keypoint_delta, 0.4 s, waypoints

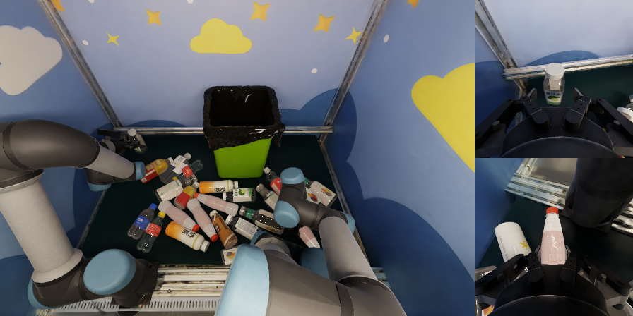R 274 828 303, 31 90 -31, -89 15 -43, 49. L -546 764 737, 15 58 80, 98 0 -18, 80. Camera 880, 0 77 64, 100 -1 0

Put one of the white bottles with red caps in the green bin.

R494357561460512496540492514 L500500500504500499496500501
